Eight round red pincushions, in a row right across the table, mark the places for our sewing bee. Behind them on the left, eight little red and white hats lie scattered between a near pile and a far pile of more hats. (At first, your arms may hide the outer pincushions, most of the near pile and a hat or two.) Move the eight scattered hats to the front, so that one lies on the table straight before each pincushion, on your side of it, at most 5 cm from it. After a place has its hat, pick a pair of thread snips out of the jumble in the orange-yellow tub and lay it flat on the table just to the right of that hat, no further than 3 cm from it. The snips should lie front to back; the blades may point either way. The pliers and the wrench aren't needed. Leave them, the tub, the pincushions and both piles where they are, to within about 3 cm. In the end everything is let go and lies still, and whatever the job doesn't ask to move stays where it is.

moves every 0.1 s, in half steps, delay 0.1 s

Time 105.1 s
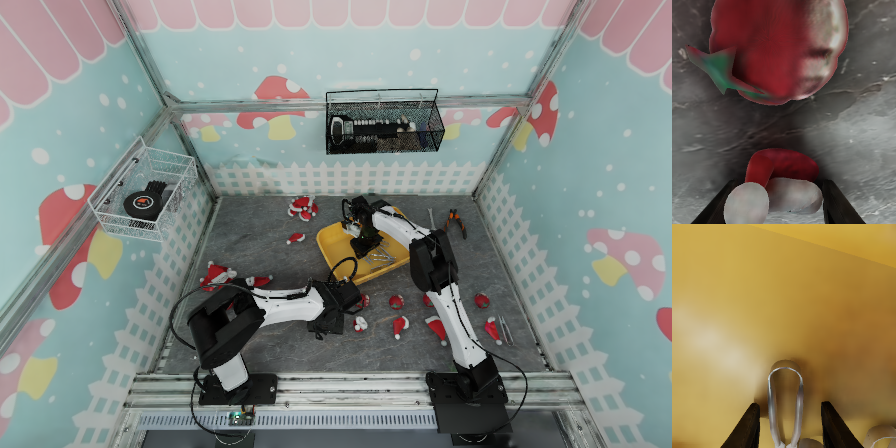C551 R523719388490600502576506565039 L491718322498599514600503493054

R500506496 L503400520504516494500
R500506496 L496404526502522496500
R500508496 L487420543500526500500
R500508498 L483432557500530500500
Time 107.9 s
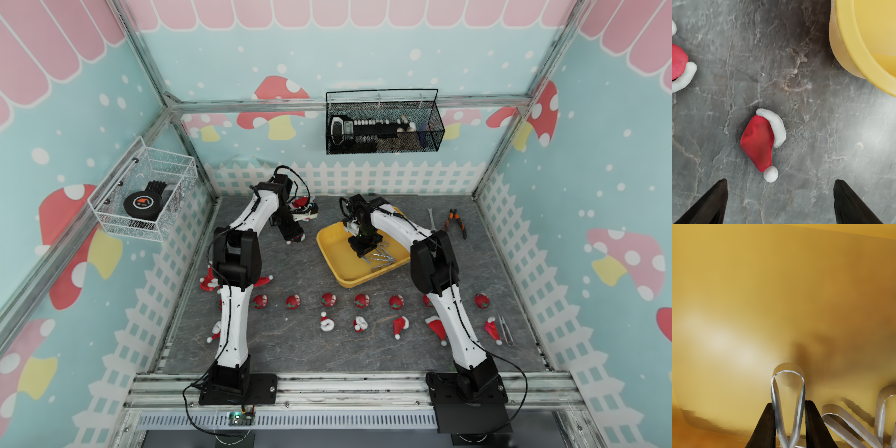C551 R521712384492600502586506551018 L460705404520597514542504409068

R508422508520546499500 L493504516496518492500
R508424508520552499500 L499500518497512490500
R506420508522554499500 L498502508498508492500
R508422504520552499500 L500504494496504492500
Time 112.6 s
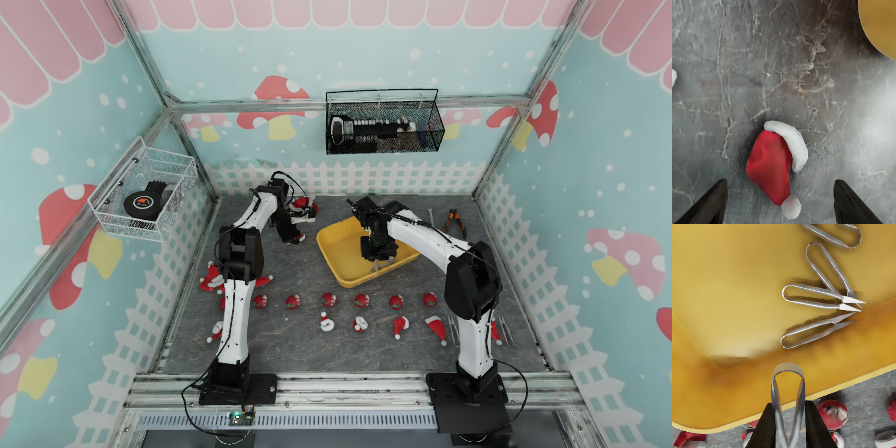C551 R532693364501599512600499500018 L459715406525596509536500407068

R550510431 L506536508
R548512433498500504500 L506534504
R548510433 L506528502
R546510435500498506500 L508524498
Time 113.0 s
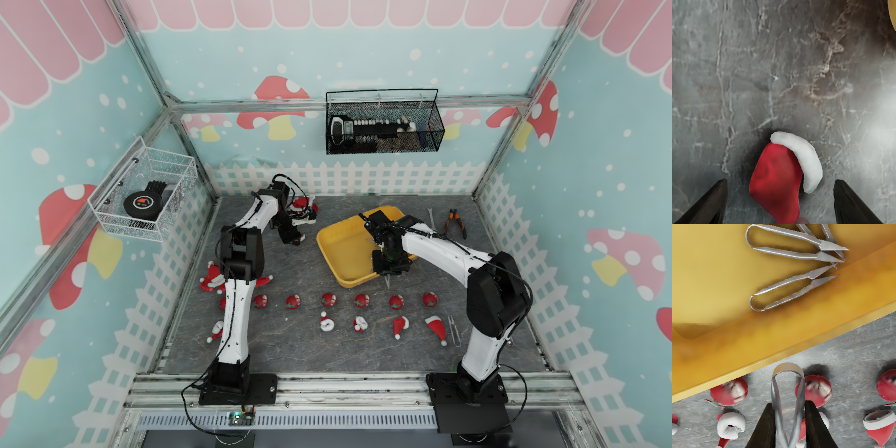C551 R539696353502600509600498500018 L459718407525596510536500407068

R546512433 L508520498500502500495
R546516433500498504500 L506516496500502500495
R546518431498496504500 L506514496500502500492
R548520431 L506512494498502500492
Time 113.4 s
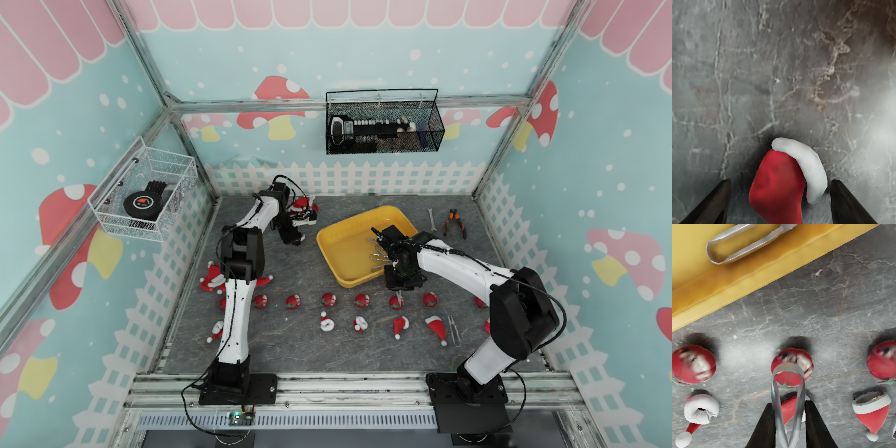C551 R548700341501600507600499500018 L459720407525596511536501407061

R548524433498498504500 L506510496498502500492
R546530433 L506510496498502500492
R542538435498498504500 L504510496498502500492
R540546437498496504500 L502506496500500500492
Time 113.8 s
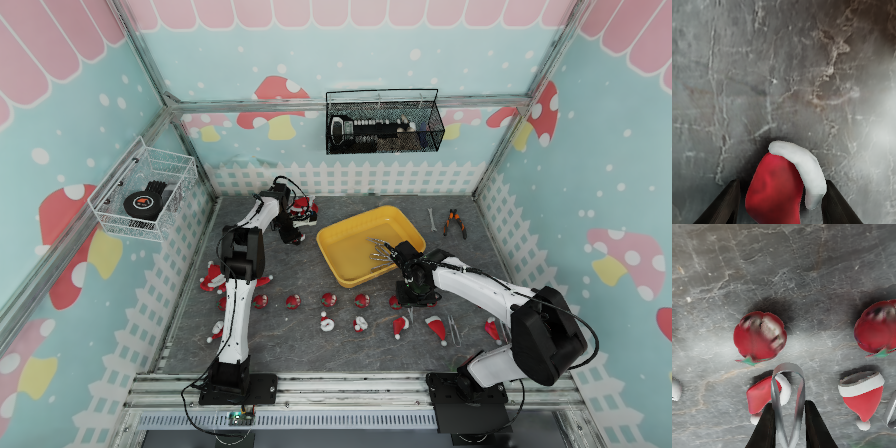C551 R555704331501600505600499499018 L460720407525596510536500407050

R533554452 L502506498500500500492
R524558462500496504500 L502506498500500500492
R513556479 L500506496498500502492
R504550492502496504500 L500506496498500502492
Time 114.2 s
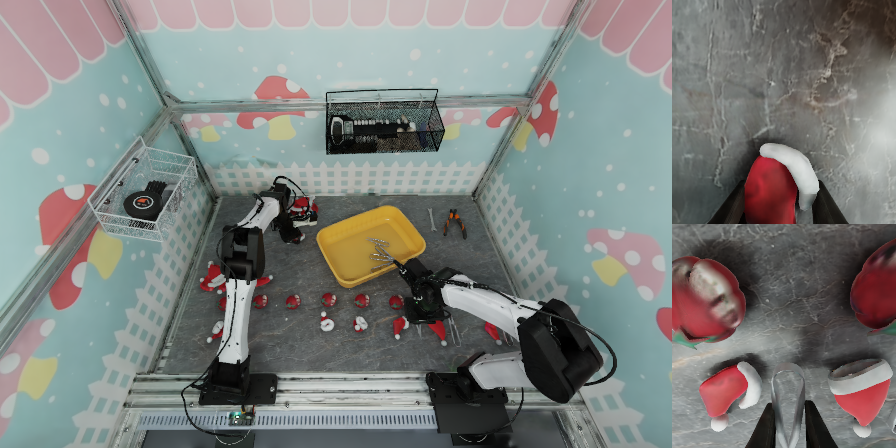C551 R561714322501600502600499499018 L460720407525596510536500407038

R500540500504498504500 L498506496498500502492
R500534500 L498506498500500502492
R502522496 L498492498500500502492
R502514496 L498478496500500502492
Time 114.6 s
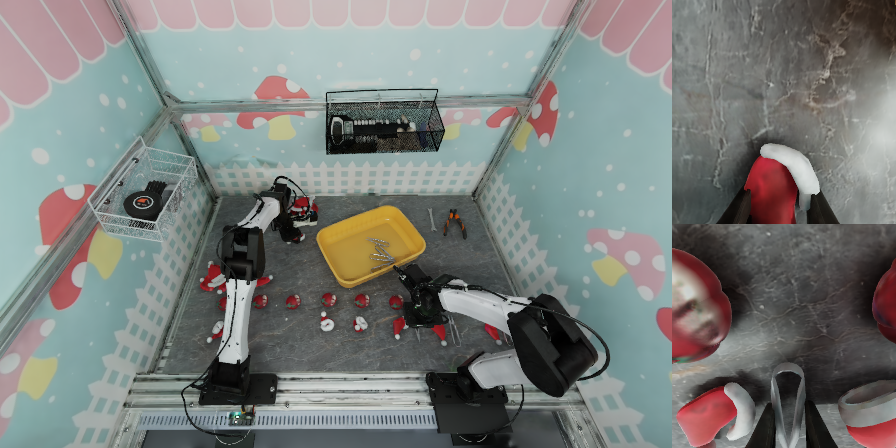C551 R561718323500600503600500500018 L460720407525596510536500407032

R504510492 L498456494500500502492
R505510490 L498438494500500502495
R507508488 L498432492500500500495
R509508485 L499428490504500500506
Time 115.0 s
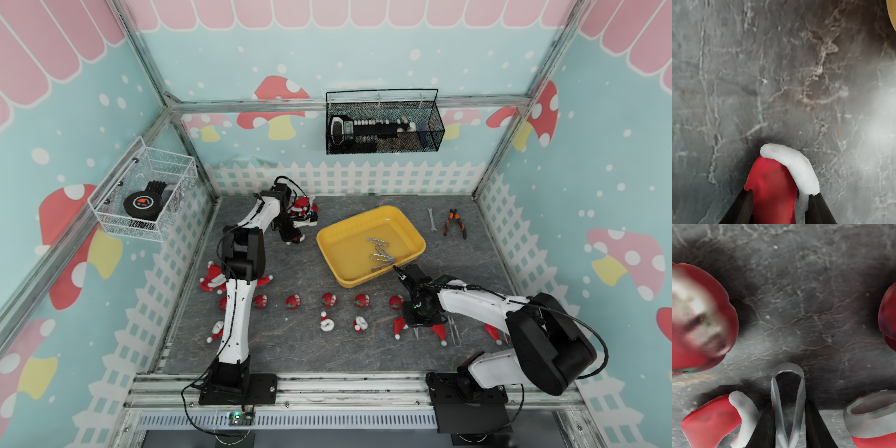C551 R560719324499600505600501500018 L460718406524597508536499407031

R507506488 L499430484
R506502492 L501426482
R504502492 L501422486508500498500
R504502492 L502424492508498498500
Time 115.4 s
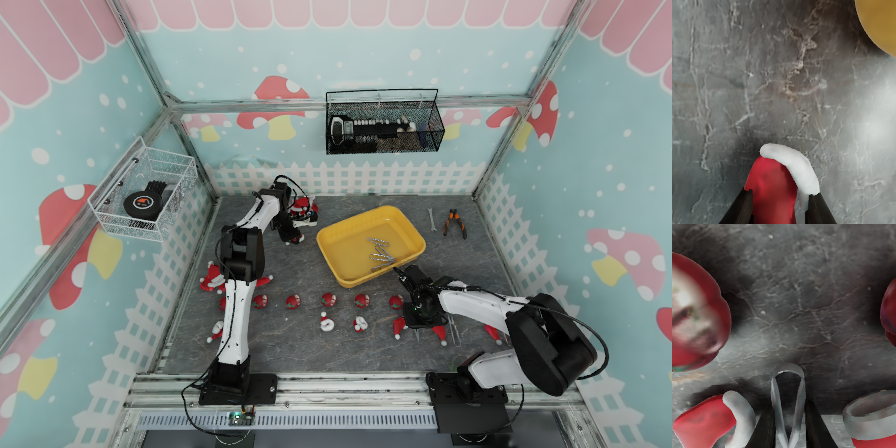C551 R560719323499600505600501500018 L460716403524597507535498406031

R504502492 L501434490508498498500
R504502492 L501440486506498498500
R504502492 L501442484506498498500
R504502492 L501440490510498497500
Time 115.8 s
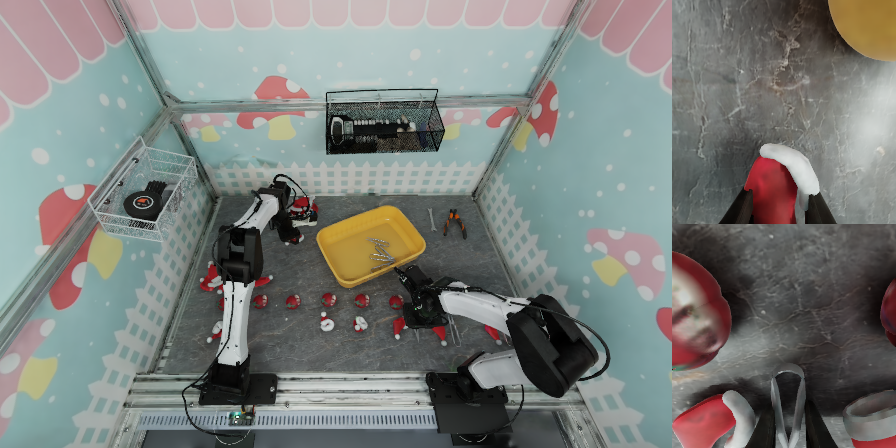C551 R560719323499600505600501500018 L460714401524597506535497407031

R504502494 L502442496510498497500
R504502494 L502444504512498497500
R504502494 L503446510512500497500
R504500494 L501448510512500497500
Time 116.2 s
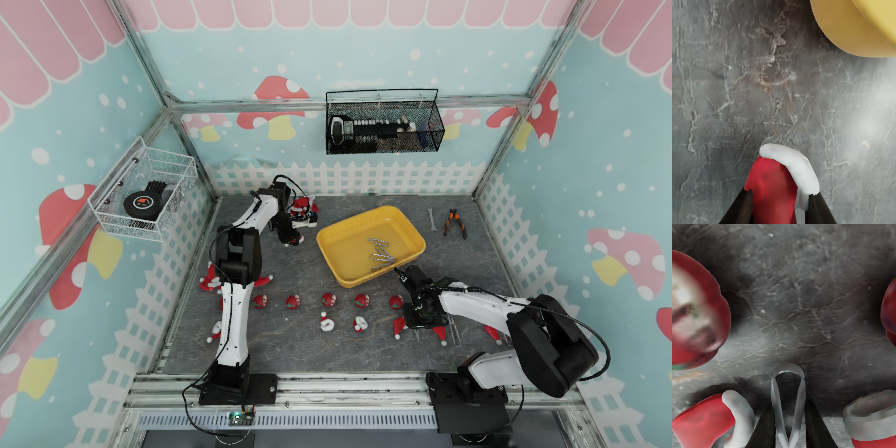C551 R561719323499600505600501500018 L460713399524597505536496407031

R504502494 L500448508512500497500
R504500494 L500448508512498497500
R502500496 L500454508510500497500
R502500496 L500470506506500498500
L500492502
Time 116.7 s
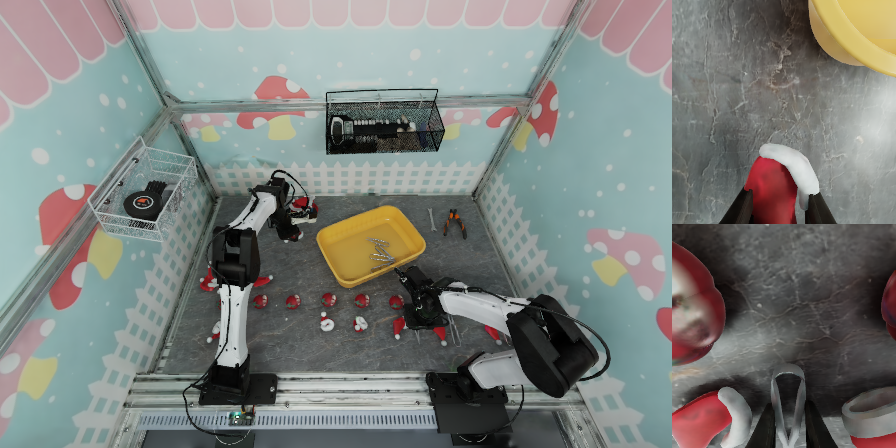C551 R561719322500600503600500500018 L460706400524596511536501407031

hold
hold
hold
hold
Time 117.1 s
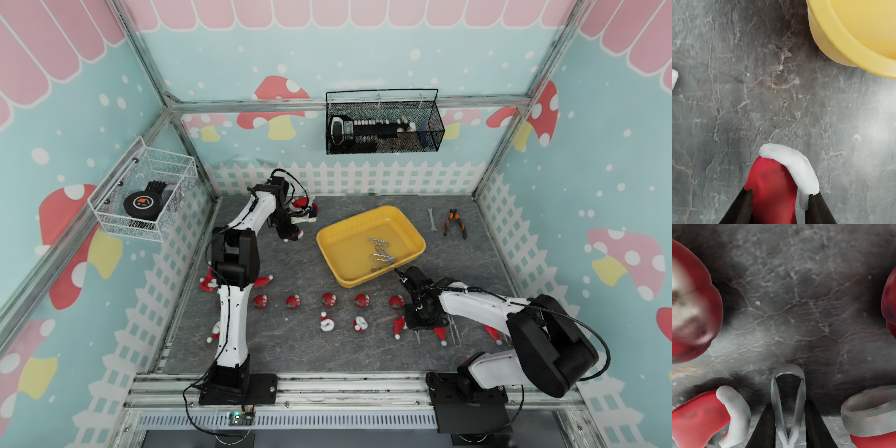C551 R561719322500600503600500500018 L460706400524596510536501407031

L502504500
L502506498
L502508498
L500508498
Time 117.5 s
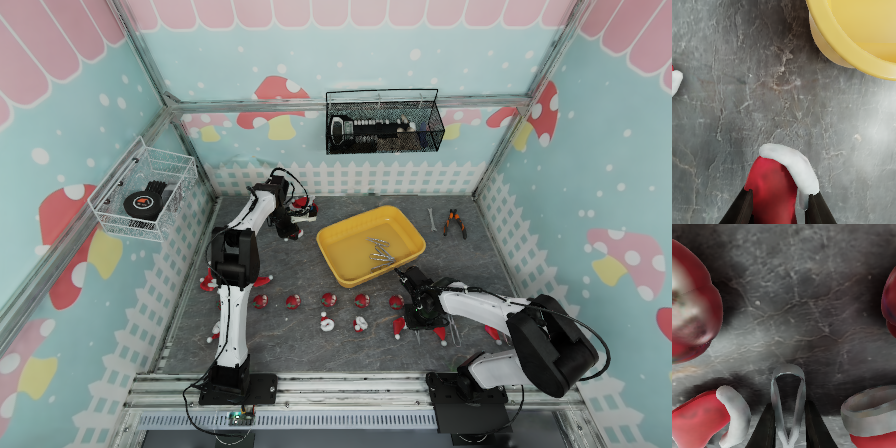C551 R561719322500600503600500500018 L461705400525596511536501407031

L500508498
R500498502500500500514 L499508480498494500500
L500506462498488500500
R498498504 L492502438498478500500
R495496510504500502493 L488476437506470500500
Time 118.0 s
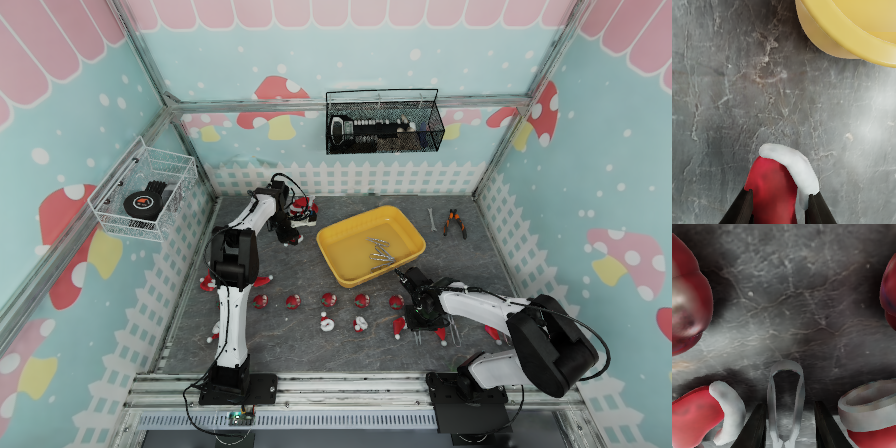C551 R562719321501600501600499500031 L460711392524597504539495408031

R493496512 L485458443514464501500
R493496512 L483458447516462501500
R495478512504498504504 L477470445514458503500
R495460512 L473478444512456503500
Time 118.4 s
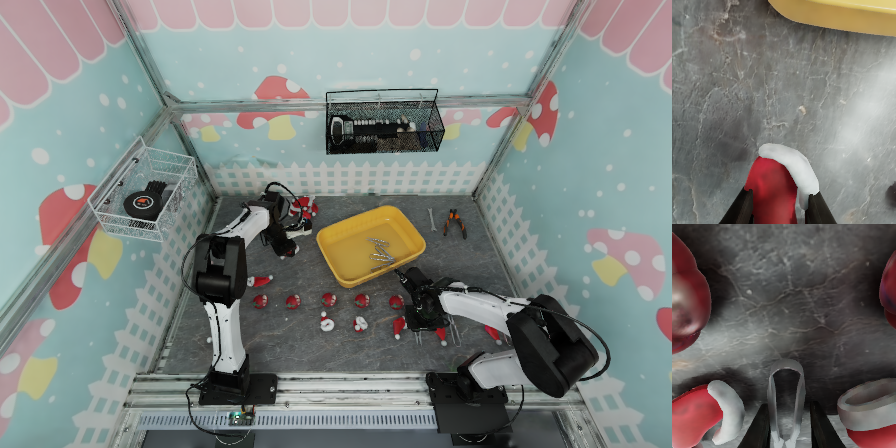C551 R562719321501600501600499500025 L458706380524597510554496416031

R491434519506488500500 L472482440510452505500
R487414525506478498500 L472482442510450505500
R484414535506470494500 L476482439510450505500
R486422541503464490500 L480486437510450503500
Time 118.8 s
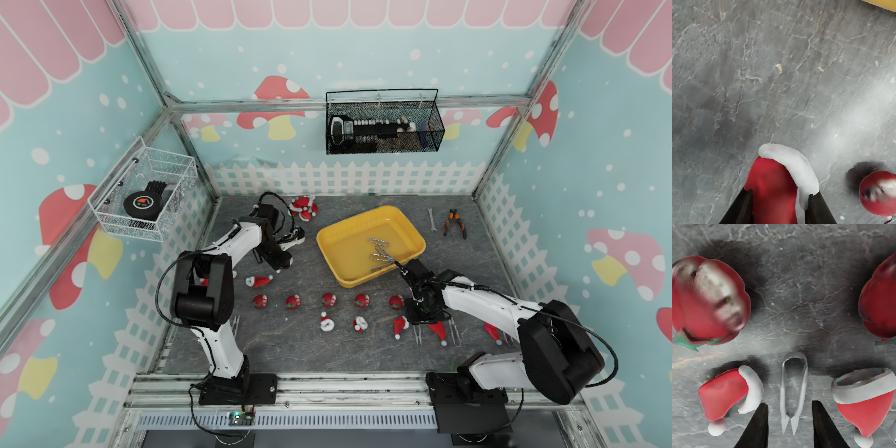C551 R559709326499600505600501506028 L454705366520597514571496430031

R485438547503458486500 L488490433510448503500
R481450555501456484500 L492492432508446506500
R480460561503452484512 L498494432508446506500
R476462568505450484512 L500498434508444506500
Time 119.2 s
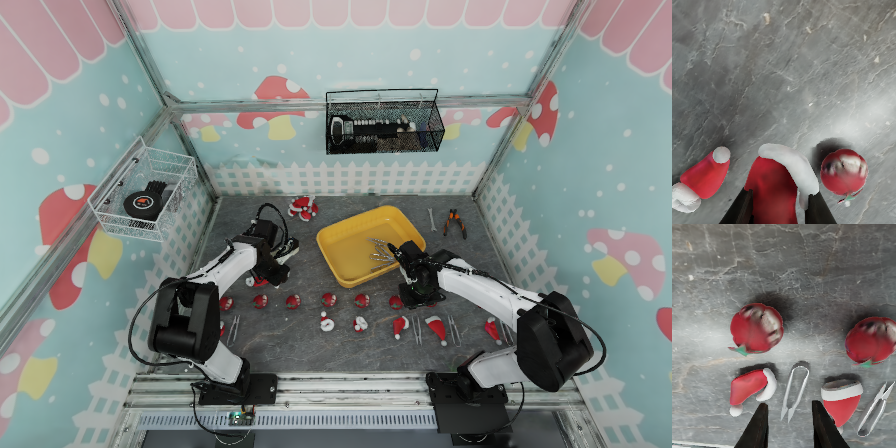C551 R555700335502600507597496524033 L455704353515597519584497447031

R474464570505448484507 L502502432506444504500
R470466572505446484500 L504504432506444504500
R468468574507446484500 L506506434506444504500
R468470572507446486500 L508508433506444506500
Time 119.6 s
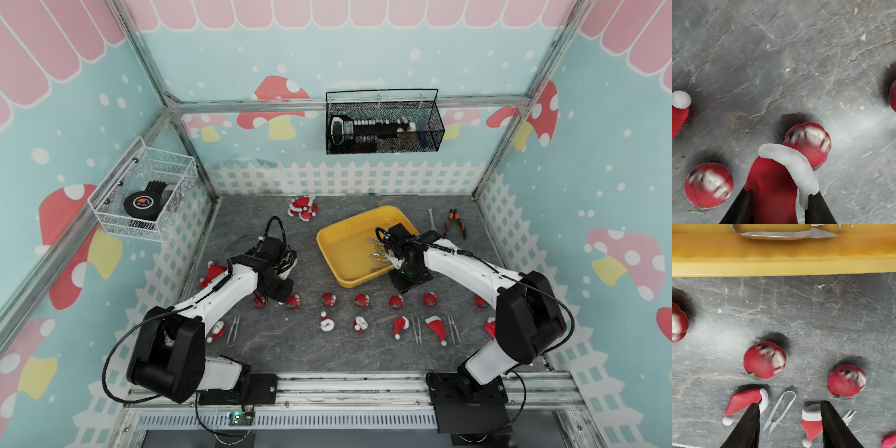C551 R550696348506599510588490546039 L458704340511597522594497466031

R466472572507446484500 L508512433504442506500
R464474572507444484500 L506518432504442506500
R462476574505444484500 L500530432504444506500
R460478573505444484500 L498538434504444508500
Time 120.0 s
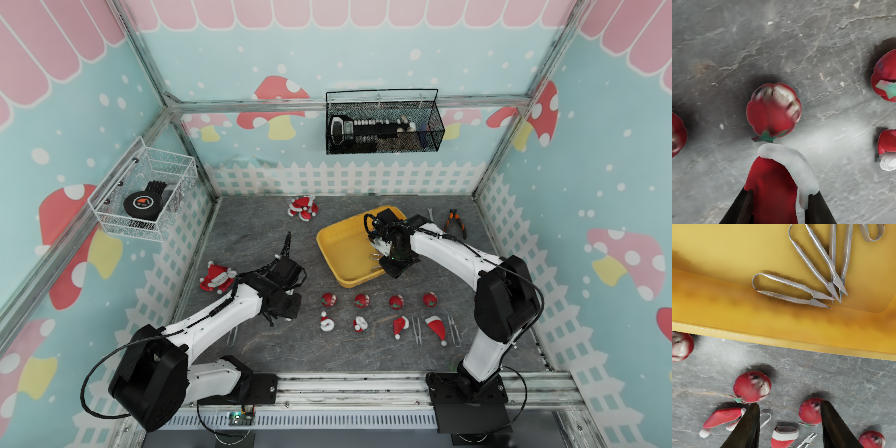C551 R544693360508598515574484566039 L464707328506597523599497485031

R460488573505446484500 L493546452506448508500
R460496571505448484500 L490552471508452506500
R466518566505450484500 L483552491510462505500
R470534566505450486500 L486550507510472505500
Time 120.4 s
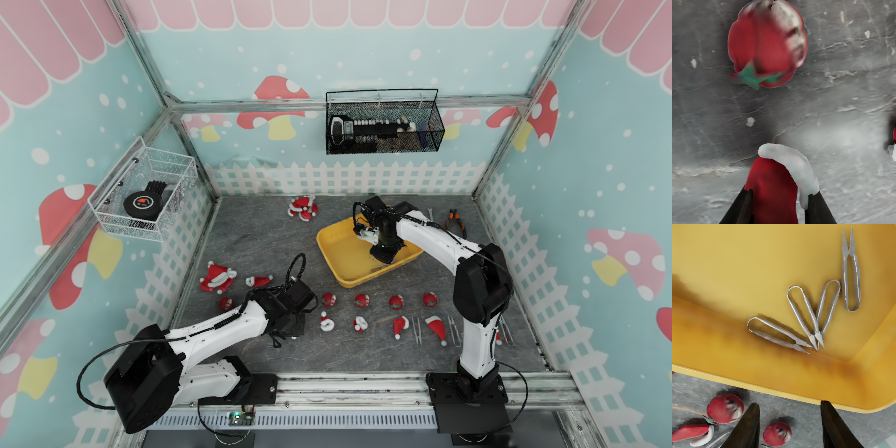C551 R538692372510598520555478581039 L464714318500598521600500503031

R477552557507452486500 L489538515512482503500
R481556555509456489500 L491528517512490503500
R485538547510466493500 L491516517512494503500
R492538537508472496500 L489510515510496505500
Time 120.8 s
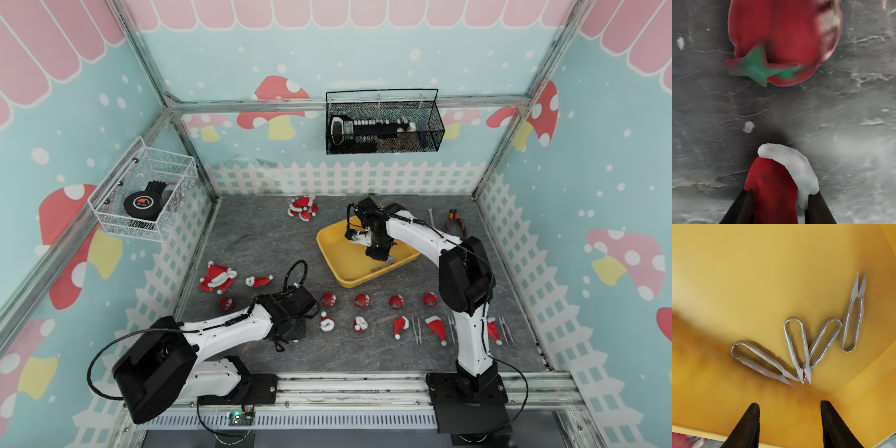C551 R536701378511597522536475590039 L465719319500598522600498509030

R494542528508476496500 L487506511510496505500
R497546524506480494500 L485506509508496508500
R499538520504486496500 L482506507508496508500
R501532520504490496500 L482506507508496508500
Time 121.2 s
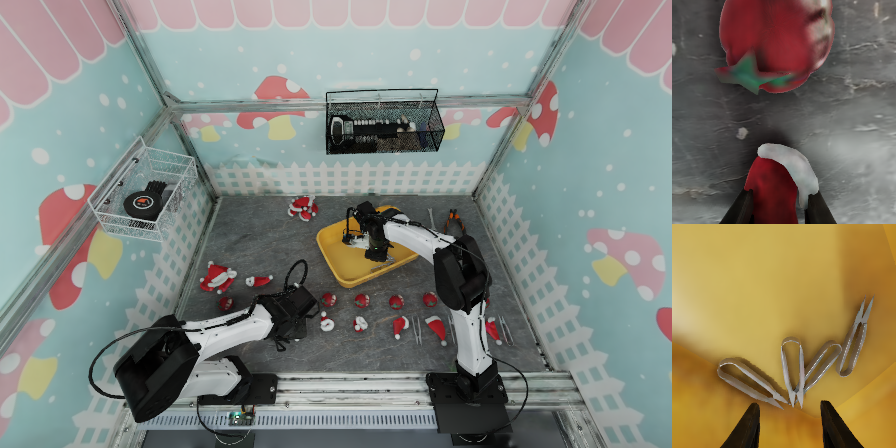C551 R535706380510596525526474593039 L465719320500597523600498509030

R503526518504492498500 L484504505506496508500
R503526516504494498500 L490502505504498506500
R503528512 L496500504
R503526510
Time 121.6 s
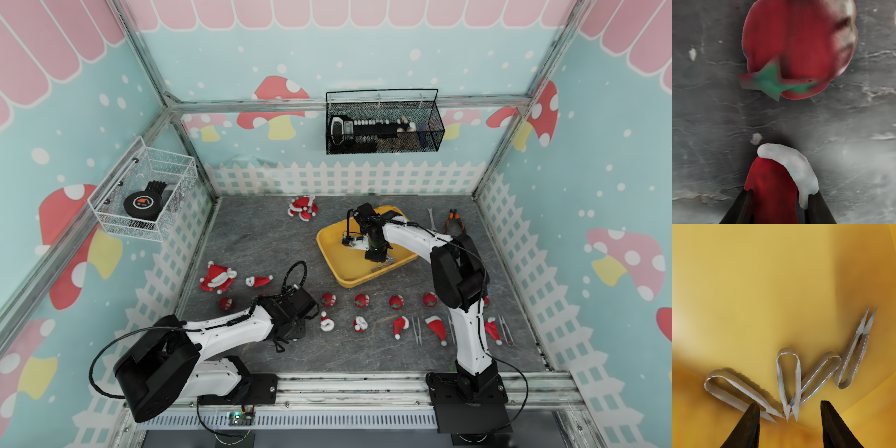C551 R535709382509596526523472593039 L463720321497596526599501510030

R503526510
R503526510
R505524510
R504518508
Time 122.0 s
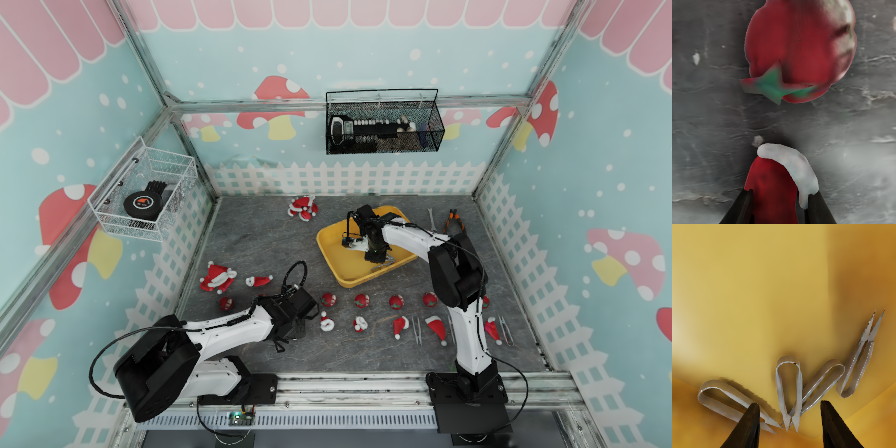C551 R535711383509596526523472593039 L463720321496596526599501510030

R504514506
R504512506
R504512504
R504512504
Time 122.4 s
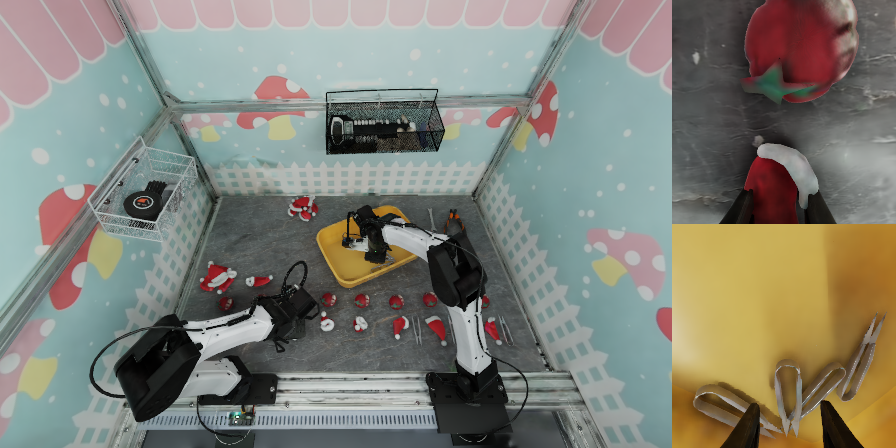C551 R535712383509596527523472593039 L463720321496596526599501510030

R504510502
R502506502
hold
hold
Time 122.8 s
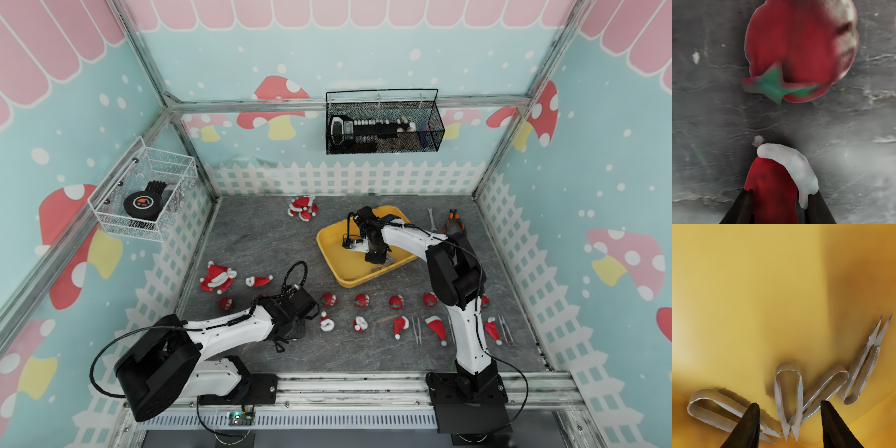C551 R535713383510596527522472593039 L463720321496596526599501510030

hold
R504506502500498494500 L502498498500500498514
R510512505501496488500 L502498498500500498505
R510516507501496484500 L502498498500500498508
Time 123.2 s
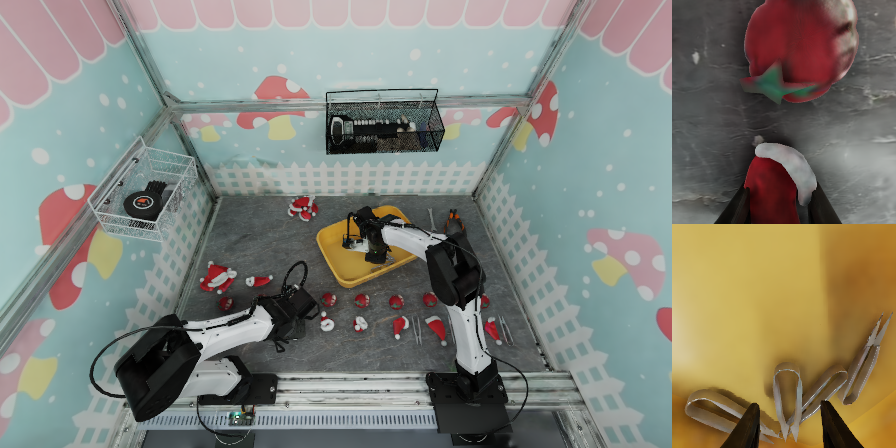C551 R536714383511596527522471593039 L463720321496596526599501510037

R508514508503496484500
R504508508503496490500 L500498500500500498519
R501502512506498494500 L500498500500500500516
R499502510 L500480500500500500509
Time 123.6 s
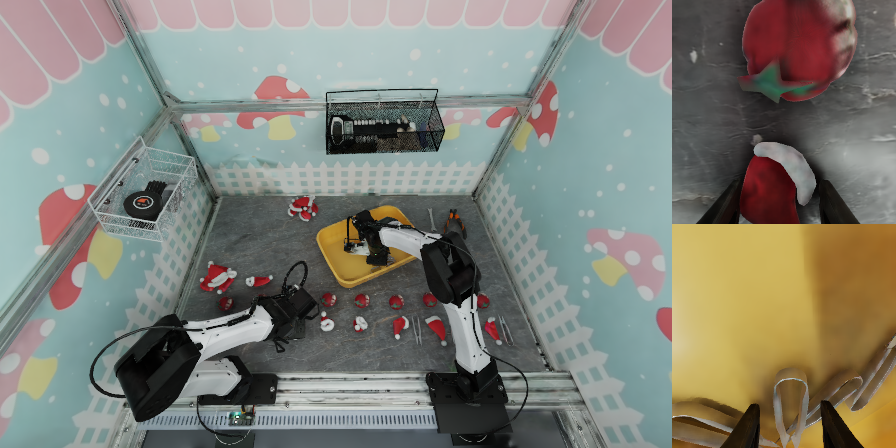C551 R539717384518595527518470594039 L463720321496597526599501510057

R496506508 L498460500
R496506506 L493440512500518500500
R496508504 L488426527500532500500
R496508502 L474438538498546504500
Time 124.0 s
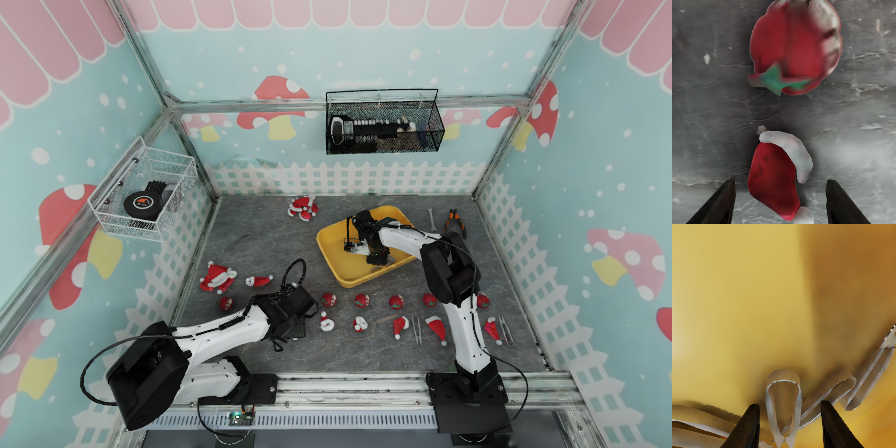C551 R539717385519594528518468593039 L463713322499596527600499506058

R496510502 L464452542494556506500
R496510502 L462470542492564508500
R496510500 L467476546494568506500
R496510500498500500495 L471482548496572504500
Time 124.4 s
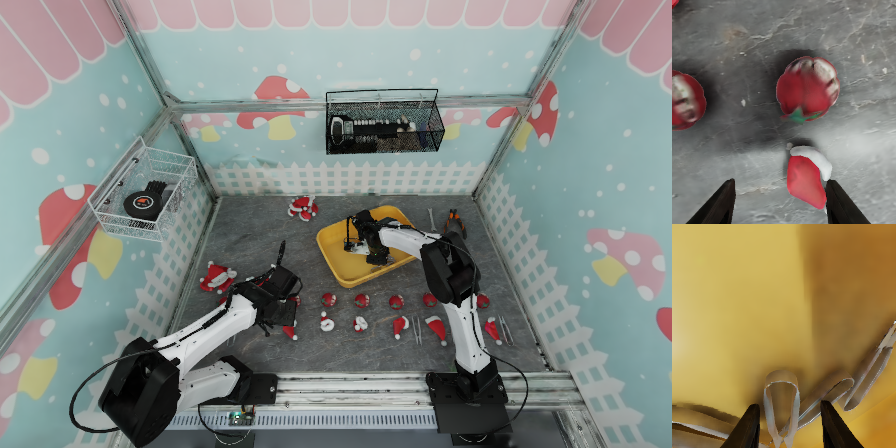C551 R539717385519594529518468593039 L455708328502597524599502485058

R496510500498500500495 L473486550496572504500
R496510500498500500492 L475488552498572502500
R496508500498500500495 L477488553498572502500
R498508500498500500492 L477490553500572500500
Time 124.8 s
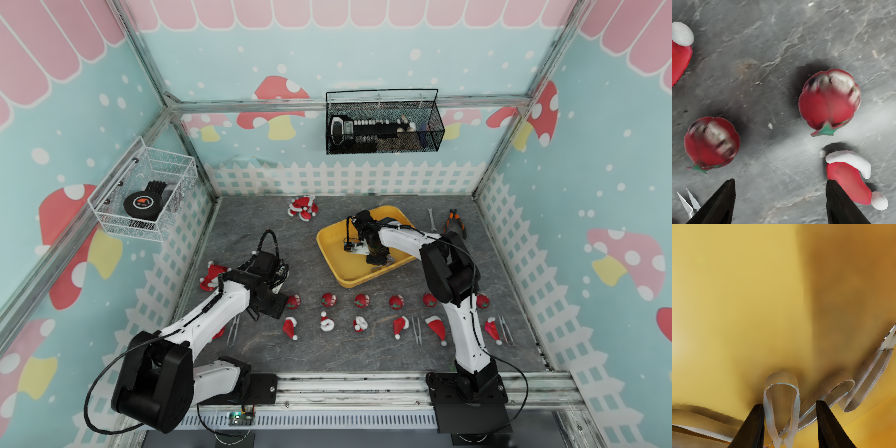C551 R539717385519594529518468593031 L449707335505598519590503457058

R498508500498500500494 L475490554500570500500
R498508498498500500492 L475490554500570500500
R498506498500500500494 L473490554500568500500
R498506498500500502492 L471492556500568498500
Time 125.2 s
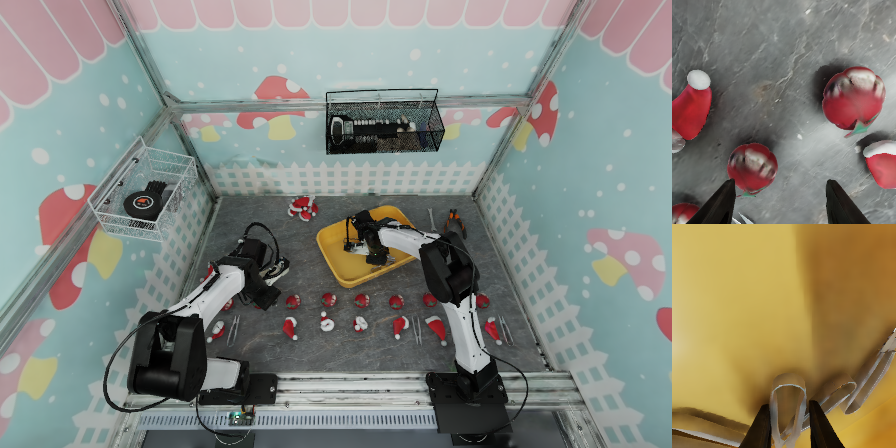C551 R539718385519594529517468593023 L444707341509598515576503436058

R498506498498500502494 L469492554498568498500
R498506498498500502492 L469494554498568498500
R498506496498500500492 L467494552498566498500
R498506496498500500495 L465494552498566498500
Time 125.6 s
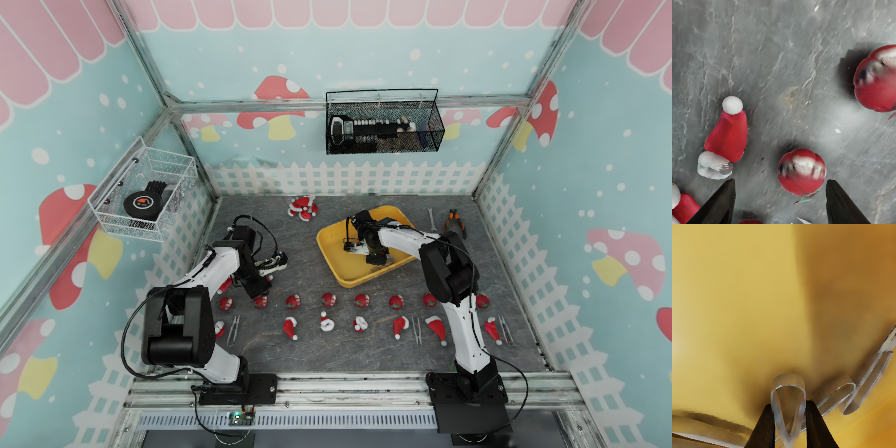C551 R538718386519594529517468593019 L437706351511599510552503414058

R500506496498500500506 L461496554496564498500
R500494496 L465496548496556498500
R500482496 L470498540496548496500
R500458496 L485500519496534496500
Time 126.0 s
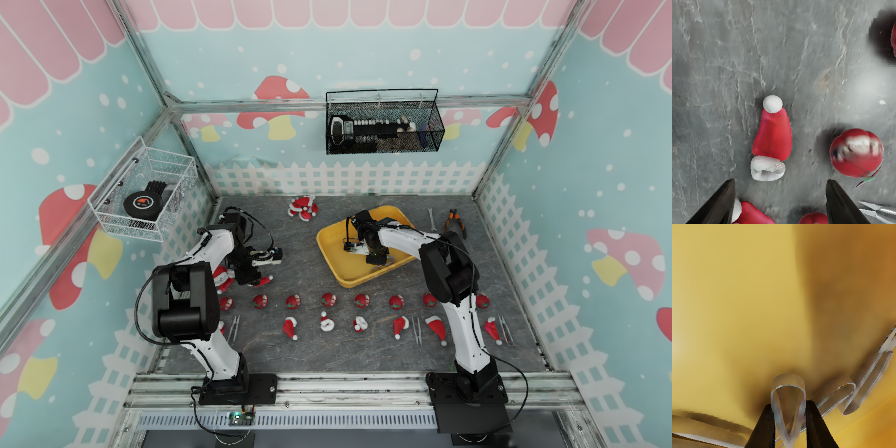C551 R538718386519594529517468593019 L431705360512599506528502404058

R498436496 L494500506496522494500
R496410492 L500502498496512494500
R495398490 L502500500498506494500
R497404488 L500500504498504494500
